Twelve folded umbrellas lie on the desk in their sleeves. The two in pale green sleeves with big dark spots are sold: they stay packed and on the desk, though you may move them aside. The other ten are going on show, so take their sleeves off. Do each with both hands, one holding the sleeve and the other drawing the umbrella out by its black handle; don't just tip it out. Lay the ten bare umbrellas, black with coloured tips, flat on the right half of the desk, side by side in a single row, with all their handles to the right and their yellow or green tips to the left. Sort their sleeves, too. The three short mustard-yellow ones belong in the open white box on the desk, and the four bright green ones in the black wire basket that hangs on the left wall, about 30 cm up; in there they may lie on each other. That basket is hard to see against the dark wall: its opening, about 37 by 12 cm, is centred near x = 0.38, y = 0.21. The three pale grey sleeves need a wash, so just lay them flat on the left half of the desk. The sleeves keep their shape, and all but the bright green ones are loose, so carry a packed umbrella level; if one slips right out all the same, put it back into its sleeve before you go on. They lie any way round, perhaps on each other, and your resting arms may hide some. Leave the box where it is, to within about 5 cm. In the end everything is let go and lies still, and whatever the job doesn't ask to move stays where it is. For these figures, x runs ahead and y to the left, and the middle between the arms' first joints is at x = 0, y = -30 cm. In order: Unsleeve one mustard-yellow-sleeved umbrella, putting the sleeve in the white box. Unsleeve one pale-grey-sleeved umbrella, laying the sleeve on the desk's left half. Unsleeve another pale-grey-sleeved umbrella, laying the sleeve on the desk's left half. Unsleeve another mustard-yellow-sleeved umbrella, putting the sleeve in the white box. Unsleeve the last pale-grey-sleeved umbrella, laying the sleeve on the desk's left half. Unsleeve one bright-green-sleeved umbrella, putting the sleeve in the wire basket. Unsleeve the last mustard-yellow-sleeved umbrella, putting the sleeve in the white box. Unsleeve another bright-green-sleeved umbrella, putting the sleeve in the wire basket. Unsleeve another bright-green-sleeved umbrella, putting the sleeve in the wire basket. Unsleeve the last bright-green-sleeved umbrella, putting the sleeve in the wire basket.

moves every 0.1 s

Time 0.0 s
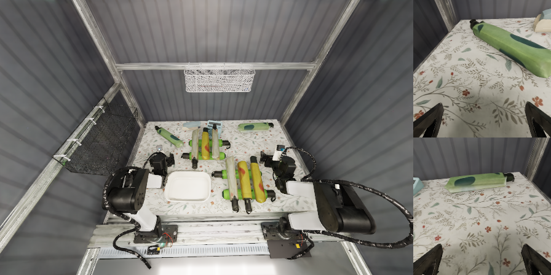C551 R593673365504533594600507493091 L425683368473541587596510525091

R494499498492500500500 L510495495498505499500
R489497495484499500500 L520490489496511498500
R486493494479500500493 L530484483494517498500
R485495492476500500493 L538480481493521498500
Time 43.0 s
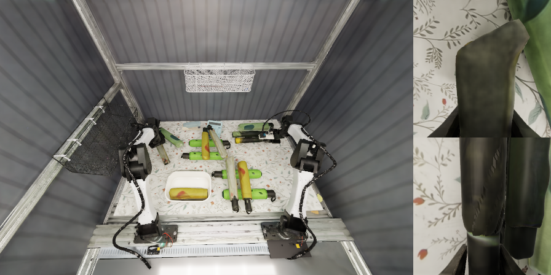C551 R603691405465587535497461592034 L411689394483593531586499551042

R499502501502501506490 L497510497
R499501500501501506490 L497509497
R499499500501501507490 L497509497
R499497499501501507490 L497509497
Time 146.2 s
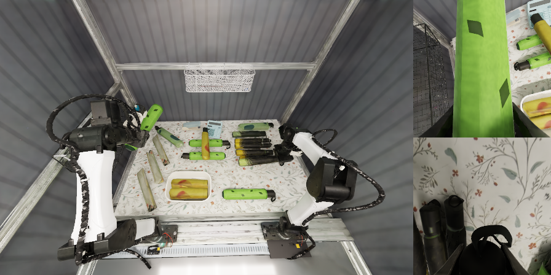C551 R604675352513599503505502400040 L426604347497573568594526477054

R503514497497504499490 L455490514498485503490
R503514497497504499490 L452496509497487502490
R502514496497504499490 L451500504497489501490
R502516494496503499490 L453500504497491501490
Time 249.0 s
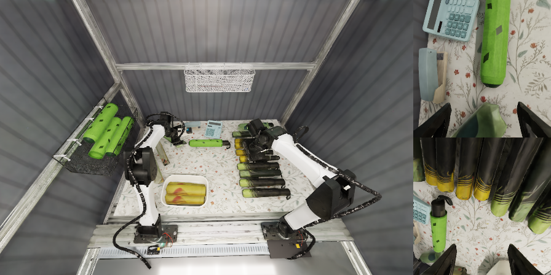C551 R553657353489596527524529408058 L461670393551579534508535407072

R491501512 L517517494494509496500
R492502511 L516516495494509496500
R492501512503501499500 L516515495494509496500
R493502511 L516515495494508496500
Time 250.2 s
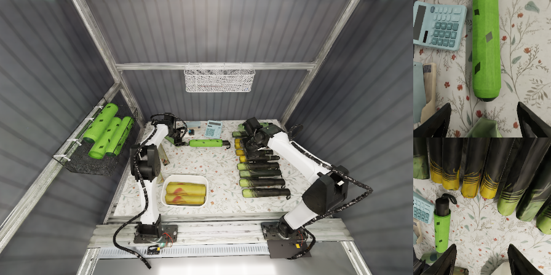C551 R550657356490595529525530408058 L466675392556579524500530405072

R499500504 L503501497
R500499502
hold
hold
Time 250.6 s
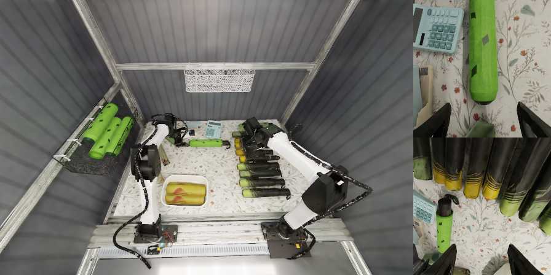C551 R550657356491595530524532408058 L467675392557579523499529404072

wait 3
L504505502
L508510504
L516521508
L522532511
L517529509
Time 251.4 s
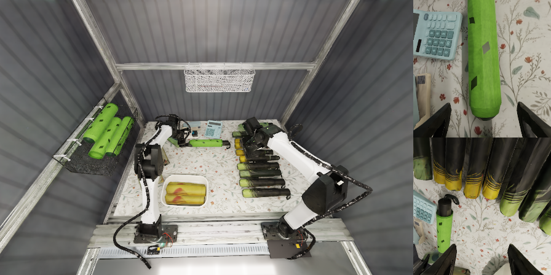C551 R550657356491595530524532408058 L473680393558578522497530405072

L514529509499497501500
L512527510500496501500
L508526510500495501500
L506526508499496502500
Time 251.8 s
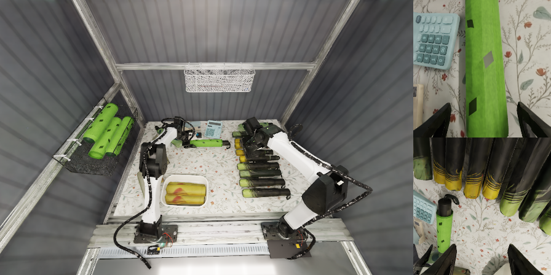C551 R550657356491595530524532408058 L478685396559577523497530405072

L502521506499496502500
L501516504499496502500
L498511504499496502488
L497509503500497502488
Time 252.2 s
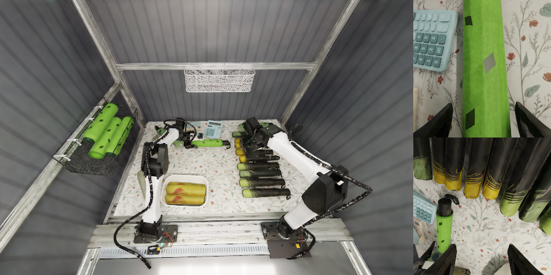C551 R550657356491595530524532408058 L479688396559577523498530405064

L496509502499497502493
L496509502499497502500
L496509502499497502500
L497509502499497502500
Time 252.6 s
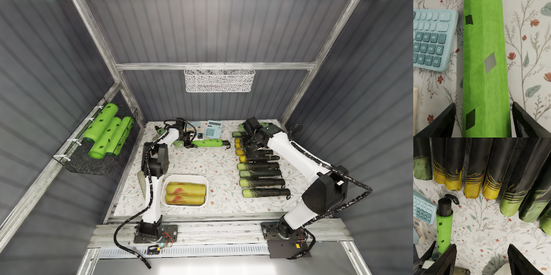C551 R550657356491595530524532408058 L479688397559578523498530404061

L497508501499498502460
L498506500500498502460
L498505500500499501460
L498505500500499501460
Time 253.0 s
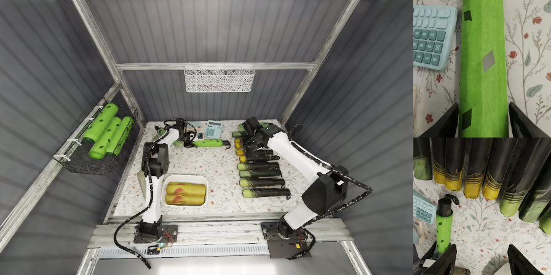C551 R550657356491595530524532408058 L479689397558578523499529404054

L497505500500499501460
R498500501500499500500 L498497500
R496499503 L498489500
R494498505501499501500 L499474500
R492498506 L499460500
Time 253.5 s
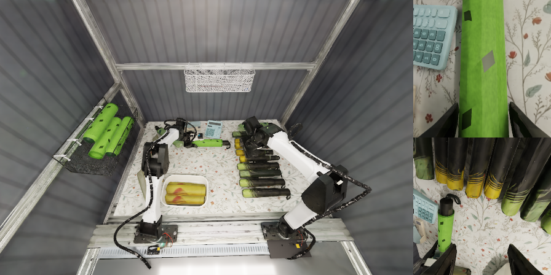C551 R549656357490595531524532408058 L479688396557579523499528404054

R492499505 L499454500
R489499506501498500505 L500443501
R488499506502498500505 L504433501503501496490
R487499507 L507426502504502494490
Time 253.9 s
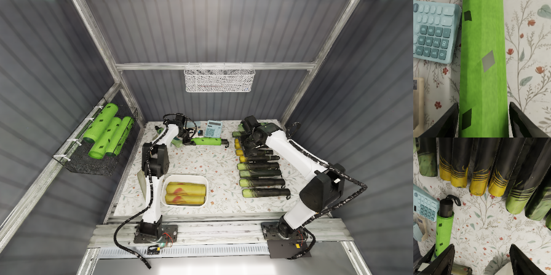C551 R547655359489594532525533409062 L477680397551583522499525403054

R486497510502498500500 L509429490502499493490
R485496513503498500500 L510438474498496492490
R486497511503498500500 L510448465495495493490
R486497510503498499500 L510447458496493493490
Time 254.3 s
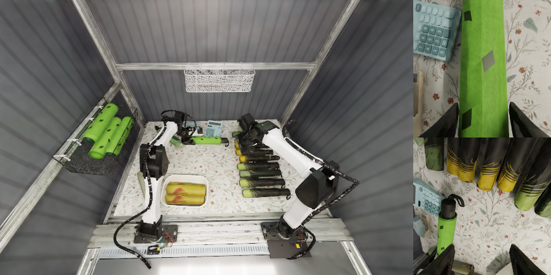C551 R543654362488593534527536410062 L476675390549586517505516402054

R485496512503498499500 L514444459499491491490
R485496514503498499500 L514446458501490490490
R485497513503498499500 L515449462502489489490
R486498512503498499500 L514453467503488489490
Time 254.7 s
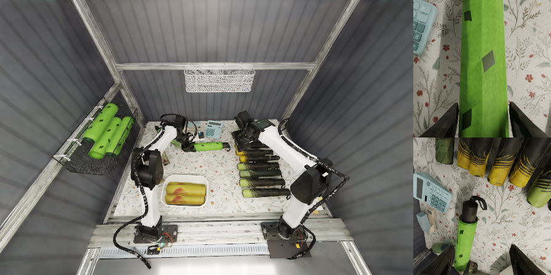C551 R538652366486592536528539412062 L477672374547588512516505401054

R486498511503499499500 L514457471503488489490
R490499508 L513458483505492490490
R492499508 L512459488507493490490
R493499507501499498500 L512460491508494489490
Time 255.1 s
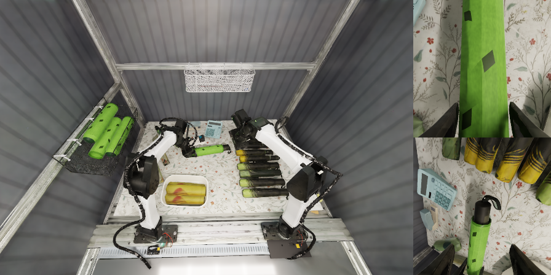C551 R535651369485591538529541413062 L478672365546588512527499404054

R493500507 L511461488507495490490
R493501505501499498500 L512460490507496490490
R494502504 L513459495509497490490
R495502504 L513461496509498490490
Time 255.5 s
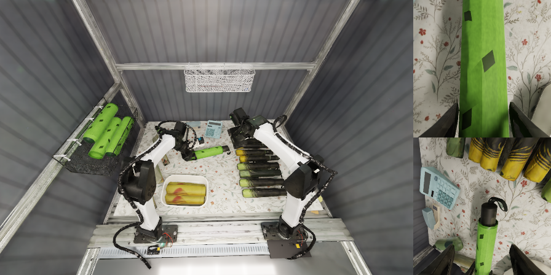C551 R533650370485591538530541414062 L478671359546588512534495406054

R495502504501500499500 L512462497509499490490
R495502503 L512462498509499490490
R495502503502499499500 L512462498510500490490
R495501504 L512462499510500490490
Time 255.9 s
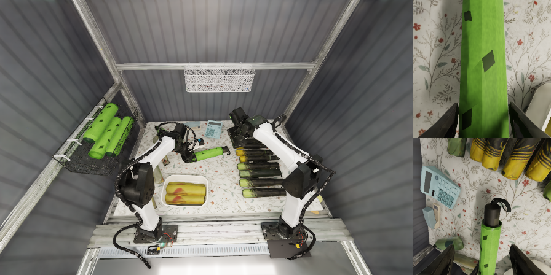C551 R533650371485591538530541414062 L478671356546588511537493407054

R496501504 L512462502511501490490
R496502504 L512462505511502491490
R496501504 L512463506511502491490
R496502504 L511463507511503491490
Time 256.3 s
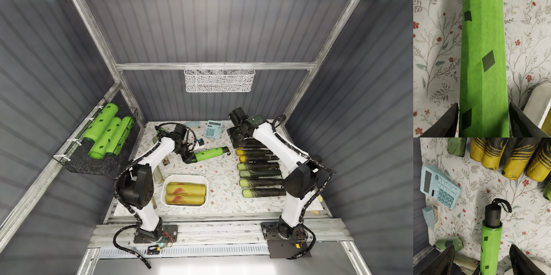C551 R532650371485591538530541414062 L479671355546588511538492408054

R496501504 L511463507512503491490
R498500504 L511463507512503491490
R499499503 L511464506511503491490
R500499502 L510471505508503492490
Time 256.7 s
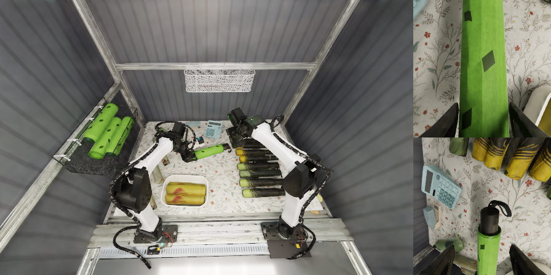C551 R532651372485591540531542415062 L479665356549586517538497407054

L509482503505503494490
L507492503502502496490
L503497503
L501498503
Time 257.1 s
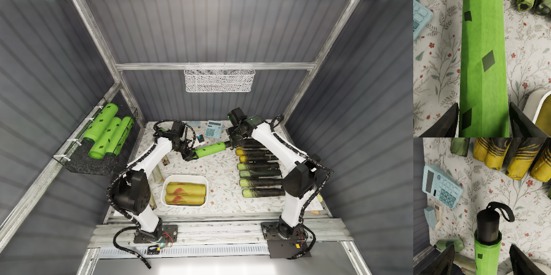C551 R532651372485591540531543415062 L481662356553583518536498407054

L501498503
L501500502
hold
L499503500
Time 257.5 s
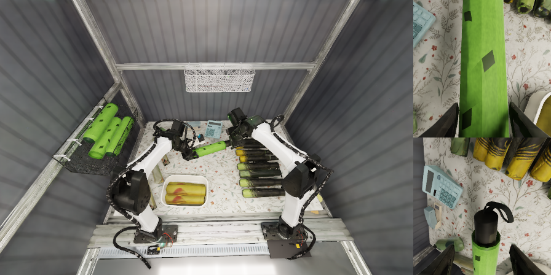C551 R532651372485590540531543415062 L481661357553582519536499407054

L499503500
L500503500
L500503500
L500503500
L499503500
L499503500
L499503500
L500503499
L500503499
R499508501 L500502500
R497516503499500501500 L499503500
R494530507 L499502500
R491540511
R491535510
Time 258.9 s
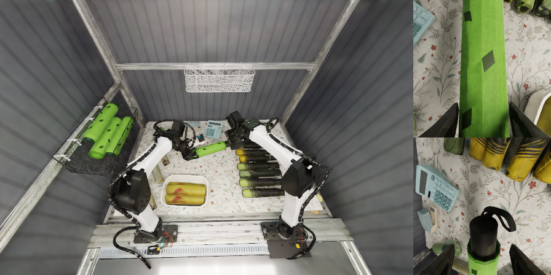C551 R531659373486591539531541414062 L481662357553583519536498407054

R491528510
R492519509501500503500
R493513508501500503500
R494513505
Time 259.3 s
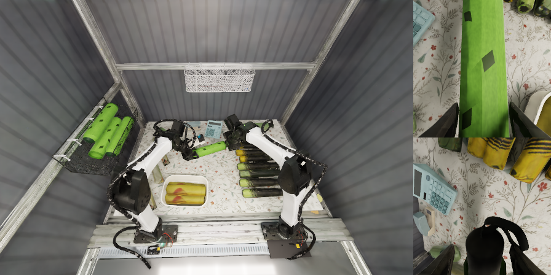C551 R529664376485590540531543415062 L481662357553583519536498407054

R496511502499500502485
R497508500498500502485
R498506499498500501492
R498505499
